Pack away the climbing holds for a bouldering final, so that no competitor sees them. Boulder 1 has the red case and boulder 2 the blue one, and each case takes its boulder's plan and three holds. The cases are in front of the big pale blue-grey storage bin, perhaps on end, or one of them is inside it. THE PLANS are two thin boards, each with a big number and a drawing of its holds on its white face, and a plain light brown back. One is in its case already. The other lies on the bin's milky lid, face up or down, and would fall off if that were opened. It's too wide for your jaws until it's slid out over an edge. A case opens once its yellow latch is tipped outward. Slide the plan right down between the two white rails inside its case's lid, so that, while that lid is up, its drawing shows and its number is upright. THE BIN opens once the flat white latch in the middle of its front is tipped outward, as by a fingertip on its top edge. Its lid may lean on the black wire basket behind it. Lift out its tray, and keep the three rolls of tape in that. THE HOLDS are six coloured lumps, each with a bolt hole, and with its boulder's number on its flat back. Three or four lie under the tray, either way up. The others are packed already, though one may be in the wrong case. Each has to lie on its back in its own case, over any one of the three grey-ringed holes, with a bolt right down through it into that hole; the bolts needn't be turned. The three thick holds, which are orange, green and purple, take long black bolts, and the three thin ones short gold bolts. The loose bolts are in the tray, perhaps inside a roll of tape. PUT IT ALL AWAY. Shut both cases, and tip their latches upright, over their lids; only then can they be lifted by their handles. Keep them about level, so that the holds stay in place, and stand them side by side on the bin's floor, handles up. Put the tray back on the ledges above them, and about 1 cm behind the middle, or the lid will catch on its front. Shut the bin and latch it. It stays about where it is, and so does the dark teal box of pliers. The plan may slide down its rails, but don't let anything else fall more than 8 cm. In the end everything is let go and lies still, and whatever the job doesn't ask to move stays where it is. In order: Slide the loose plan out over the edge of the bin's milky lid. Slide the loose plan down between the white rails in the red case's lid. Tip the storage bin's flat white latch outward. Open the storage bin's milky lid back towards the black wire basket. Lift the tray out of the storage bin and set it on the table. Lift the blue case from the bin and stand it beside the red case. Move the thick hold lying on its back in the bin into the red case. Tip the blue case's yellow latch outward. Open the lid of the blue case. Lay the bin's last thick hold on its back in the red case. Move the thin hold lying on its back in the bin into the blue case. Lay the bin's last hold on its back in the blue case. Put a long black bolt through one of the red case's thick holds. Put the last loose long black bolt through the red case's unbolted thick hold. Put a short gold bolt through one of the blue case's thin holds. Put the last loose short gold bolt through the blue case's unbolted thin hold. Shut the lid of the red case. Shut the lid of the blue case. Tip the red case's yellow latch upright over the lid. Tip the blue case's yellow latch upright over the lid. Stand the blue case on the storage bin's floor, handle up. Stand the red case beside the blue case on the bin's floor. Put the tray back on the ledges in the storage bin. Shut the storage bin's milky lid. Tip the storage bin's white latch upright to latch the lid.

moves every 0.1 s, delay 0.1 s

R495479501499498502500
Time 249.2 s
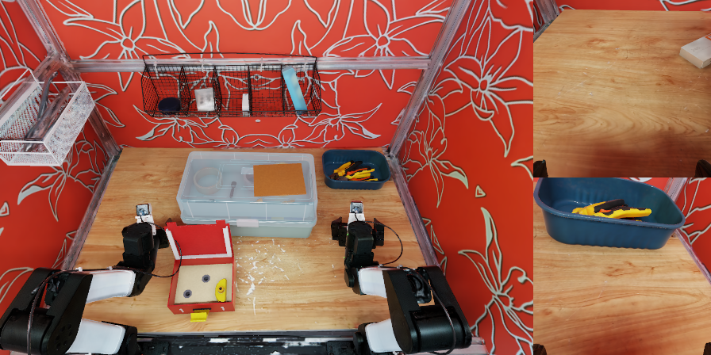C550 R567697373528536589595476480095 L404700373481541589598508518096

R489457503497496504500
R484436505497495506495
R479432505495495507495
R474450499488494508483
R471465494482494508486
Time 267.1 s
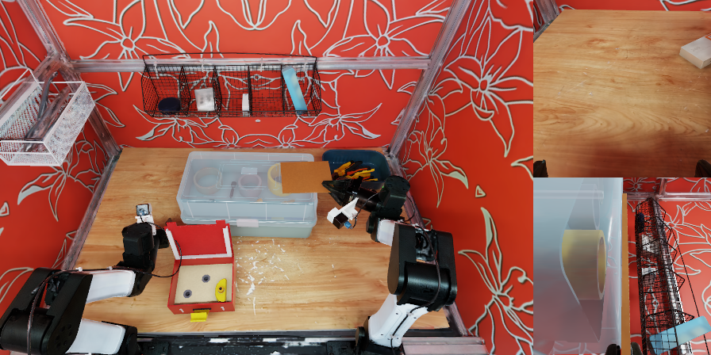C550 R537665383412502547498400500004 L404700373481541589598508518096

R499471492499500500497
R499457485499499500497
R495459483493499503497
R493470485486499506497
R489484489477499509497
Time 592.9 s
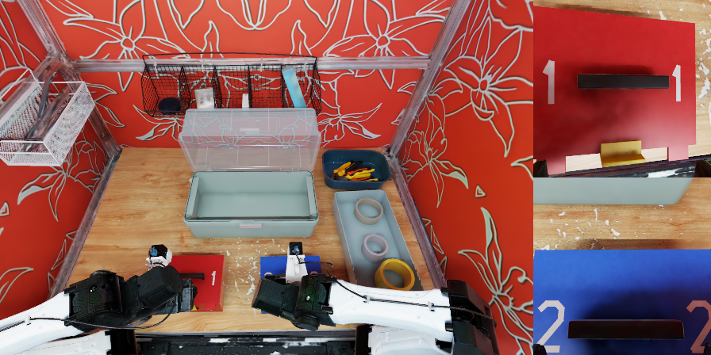C550 R512689324497576565600502503095 L438685313520588543598478499095

R502500503
R502500502
R500505504
R497509507
R498514508
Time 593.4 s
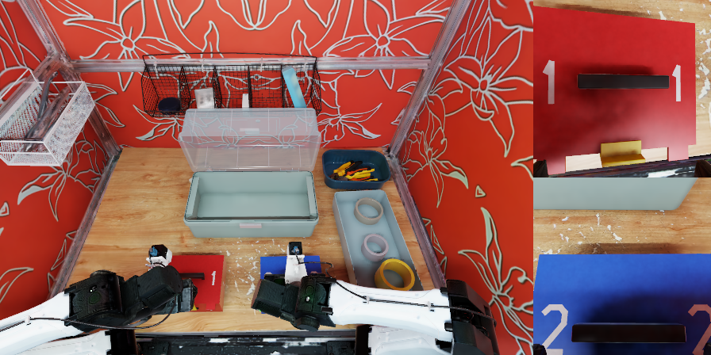C550 R511689325497574567600502503095 L438685313520588543598478499095

R498516509
R501516509
R501515508
R501511506
R501506503
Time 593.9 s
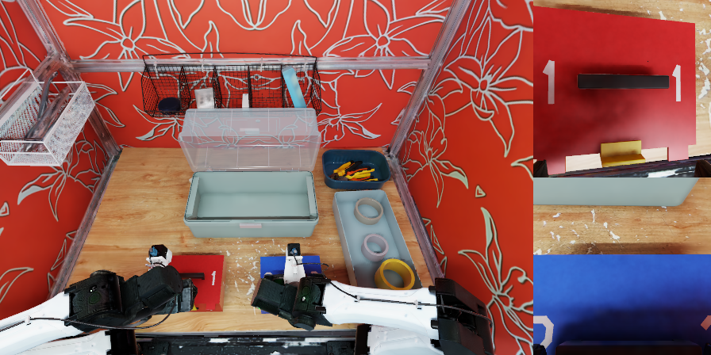C550 R511695327498574567600501502095 L438685313520588543598478499095

R500503502
R501502502
R501502501499500499472
R502502501499500499472
R501501501499500499484
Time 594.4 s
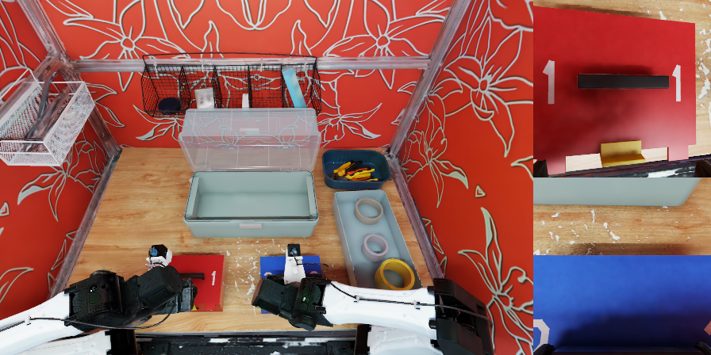C550 R511695327498574568600501503083 L438685313520588543598478499095

R499501501499499500488
R499501501499499500488
R499501501499499500488
hold
hold
hold
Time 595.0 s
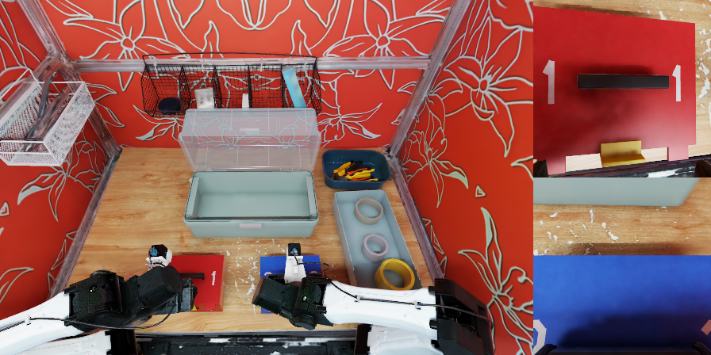C550 R512695328498574567600500503080 L438685313520588543598478499095

hold
R499495500
R499488500
R499481500
R499474500
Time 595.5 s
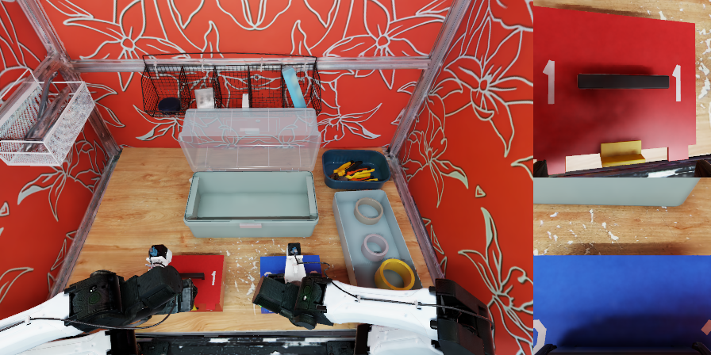C550 R512695328498575567600500503080 L438685313520588543598478499095

R499468500
R499463502503501501490
R498466504505502503490
R497471505506502504490
R497476505506502505490
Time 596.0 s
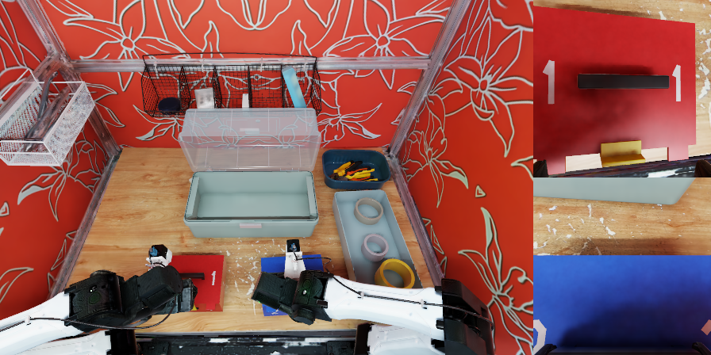C550 R513691326500578563600496505080 L438685313520588543598478499095

R496477505506502505490
R495477506507502506490
R494477506507502506490
R495478507507502506490
R497483507506502505490
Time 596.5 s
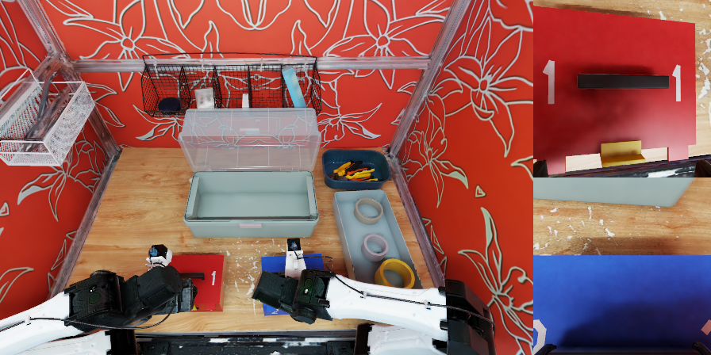C550 R512689326499578563600497504080 L438685313520588543598478499095

R499490505505502502490
R501496504503502500490
R500499502
hold
hold
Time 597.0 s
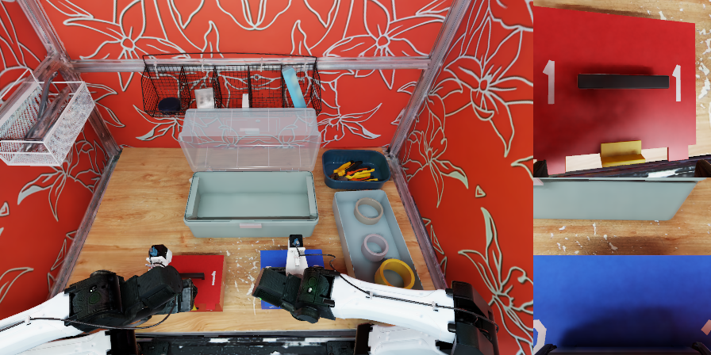C550 R512685328498575566600500502080 L438685313520588543598478499095

hold
hold
hold
hold
hold
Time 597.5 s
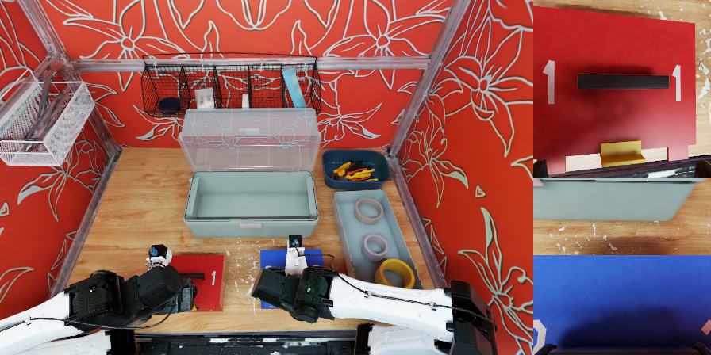C550 R512686328499575567600500502080 L438685313520588543598478499095

hold
R497487507501499501490 L503501510505499503500
R495473513 L505503520509499507500
R495471515501499502490 L505503522510499507500
R496468517 L505505524512499509500
R498471517499497500490 L505504524514499509500
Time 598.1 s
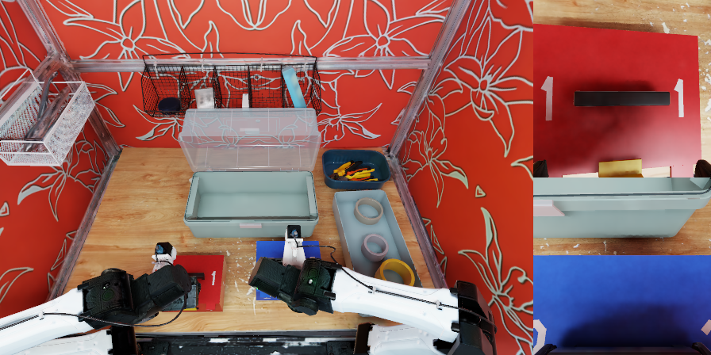C550 R509677331496573569600504501080 L439687317514587548599484500095

R500477514498497498490 L504503521513499508500
R497475515498496500490 L505505521514499509500
R494474515497495501490 L504505522516499509500
R493479513497495502490 L503504520514499508500
R491478518497495502490 L501501513511499505500
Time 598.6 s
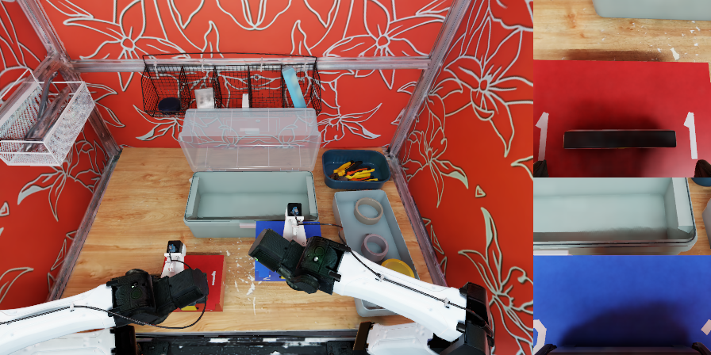C550 R509664339497571571600504500080 L441691323503580560600496500095

R489479523497495502490 L500499506507500502500
R489484522496495502490 L498499502504500502500
R488488527497495502490 L497499501503499501500
R487492531497495501490 L497499502
R487495529497496501490 L497499502
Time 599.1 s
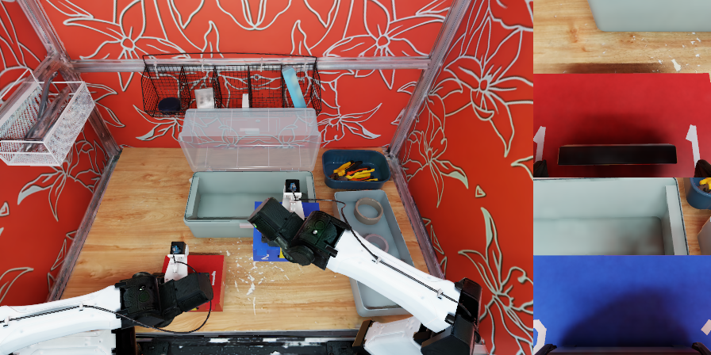C550 R509657349499571570600502499080 L442692325501576565600499499095

R485495533497496502490 L497499502
R484495536498495503490 L498498502
R485495532498495504490 L498499501
R486495536499495504490 L500503503
R484496538499494504490 L503506505
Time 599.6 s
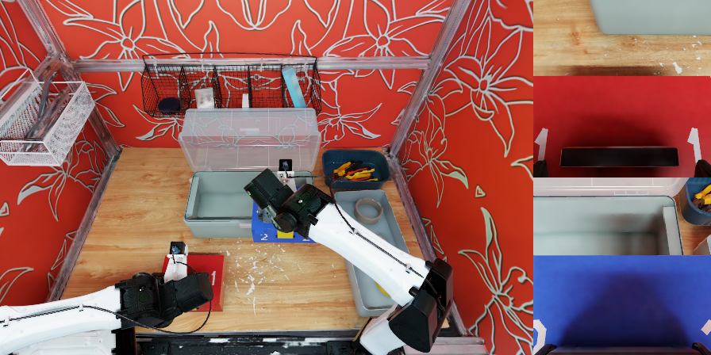C550 R508656362505573568600496497080 L441692326501575566600499500095

R484495537499494505490 L504508505
R485495525500494505490 L504510506
R486494512500493506490 L503513507
R487493504501494507490 L501515507
R488493504501494508490 L500516507
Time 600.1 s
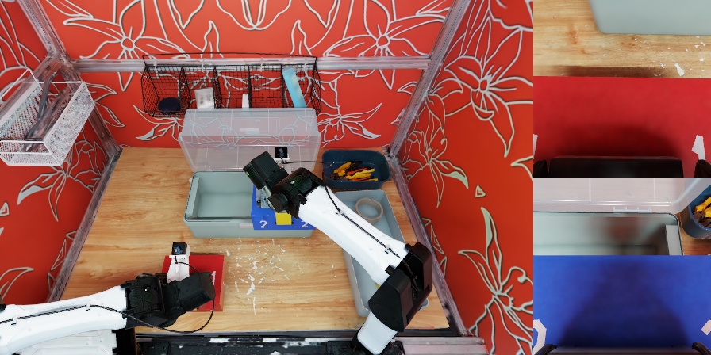C550 R507657372507574567600493497080 L442695327500575567600499501095

R488494503501495508490 L500511504
R488494504501495508490 L501507502
R489493503501496507490 L503503501499503500500
R492494502501497506490 L502503500498502500500
R496494502501498504490 L502503499498502500472
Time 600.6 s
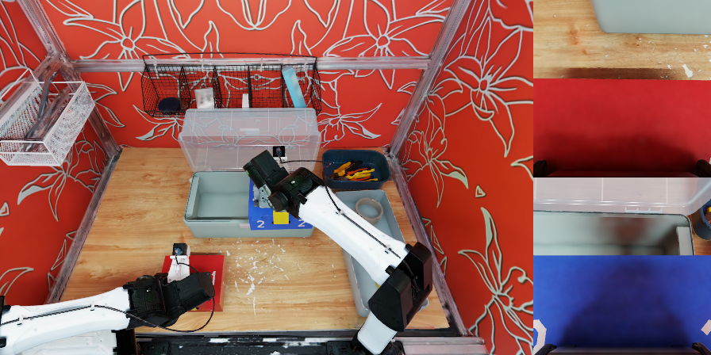C550 R504657372502575567600497501080 L441698329500574568600500501095

R498495501501499503490 L502503499498502500472
R500495500 L501503499497502500485
R501495499 L500504499497502501488
R501496499 L501503499498501500488
R501496499 L501503499498501500488
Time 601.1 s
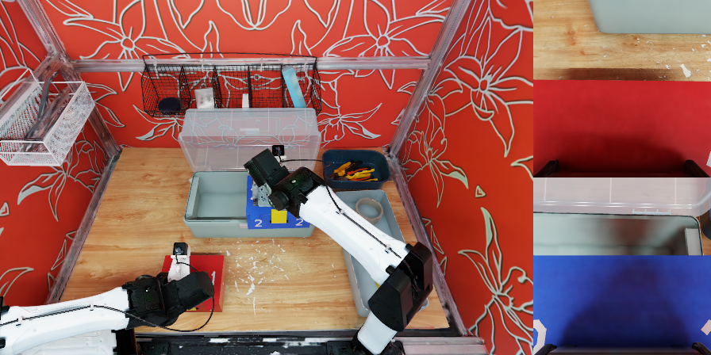C550 R503657373499575566600499503080 L441698329501574567600499500080

R502496499 L501503499
R501497499 L501503499
R501498500 L501503499
L501503499
L501496499
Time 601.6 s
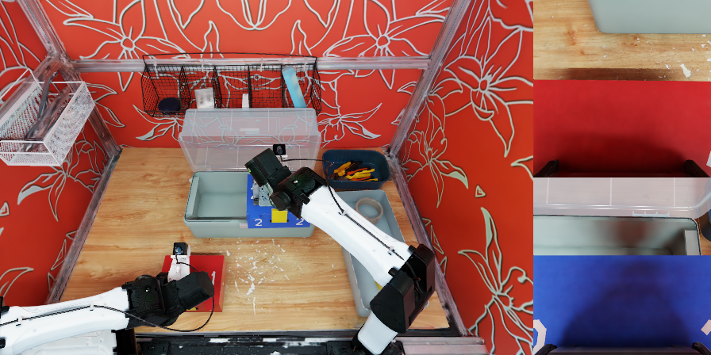C550 R503655373498574567600500503080 L441698329501574567600499500080

L501490499
L501484499
L501480499
L502477500
L502478501
L502476503503500499490
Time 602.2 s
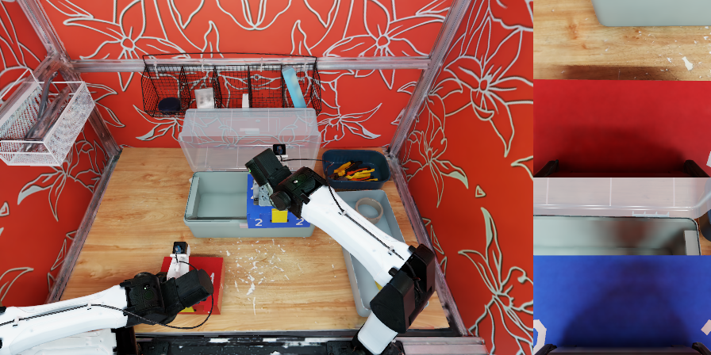C550 R503655373498574567600500502080 L440697327500577563600501499080

L503474505504499498490
L504472506505499498490
L505470507506499497490
L507470508507499496490
L508471509507499495490
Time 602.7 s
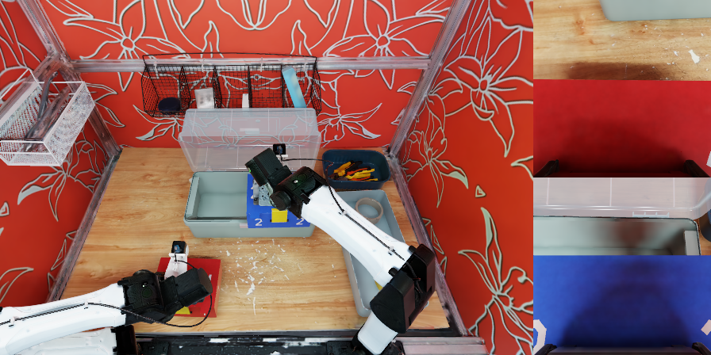C550 R503655373498574567600500502080 L439695326497579561600505499080

L509473509507499494490
L509475509507499494490
L510475510507499494490
L510475510508499494490
L510475510508499494490
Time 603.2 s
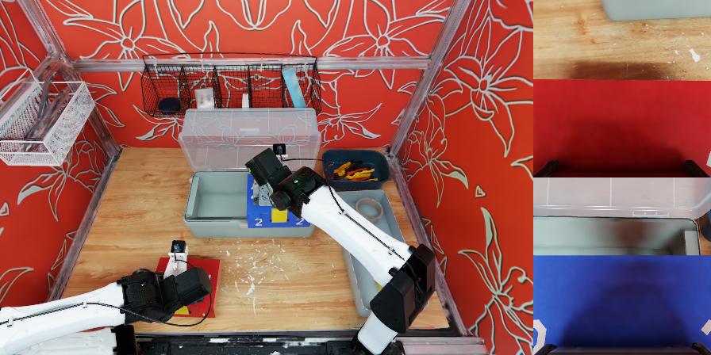C550 R503655373498574567600500502080 L439694326497580560600505498080

L508478510508499494490
L505484508507499496490
L502491506505499499490
L501495505504499500490
L501497504
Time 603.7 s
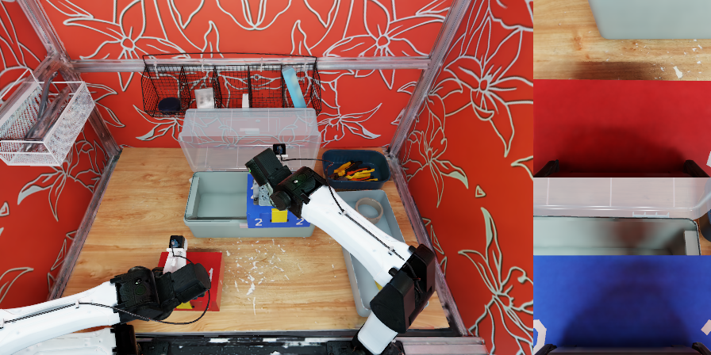C550 R503655373498574567600500502080 L441689328501577564600500499080

L501499502
L502499501
hold
hold
hold
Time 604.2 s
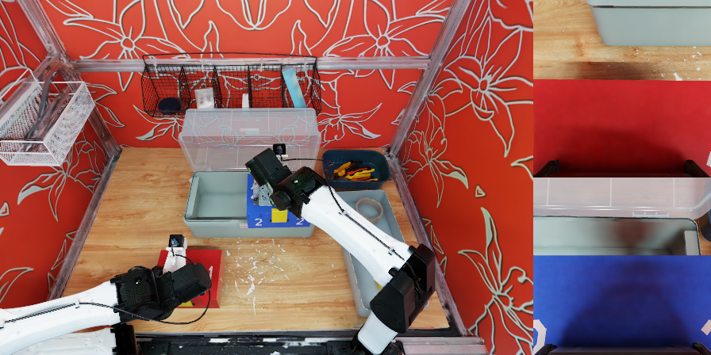C550 R503655373498574567600500502080 L441688329500575566600500500080

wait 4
R498504513
R497506527501501500490
R497510538
R496512541
R493513537
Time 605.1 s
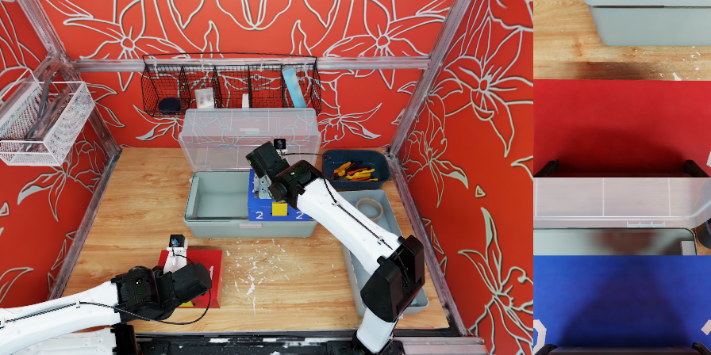C550 R505658381502574567600498499080 L441688329500575566600500500080

R490513532502497503490
R489517523502497503490
R489521517502496504490
R490526513502496504490
R491534510501496503490
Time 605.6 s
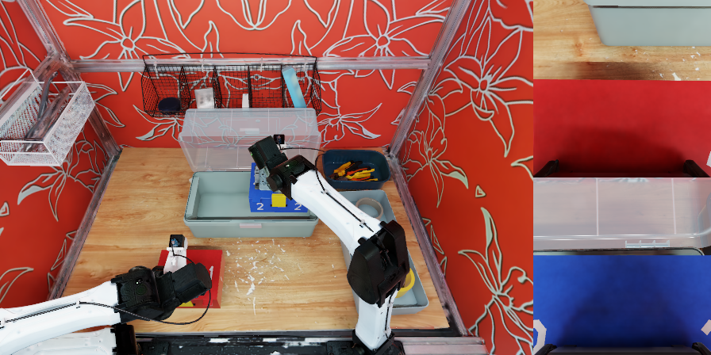C550 R504664391503573568600498498080 L441688329500575566600500500080

R493538508500497502490
R492538508500497502490
R492536508501497503490
R492535508501497503490
R492534507501497503490
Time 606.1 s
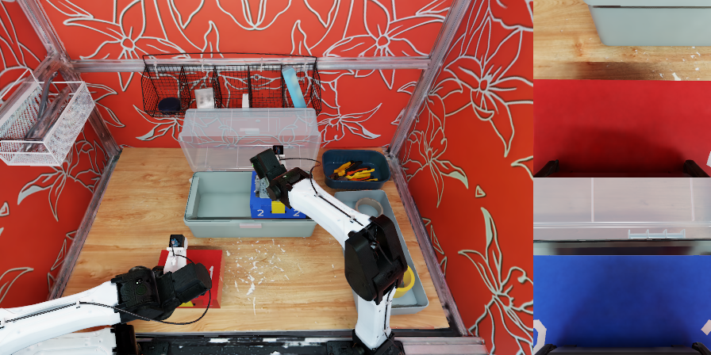C550 R504677394503574568600498498080 L441688329500575566600500500080

R492534505501497503490
R495532503501497503490
R498530501501497503490
R503524501501497503490
R507520501501497503490
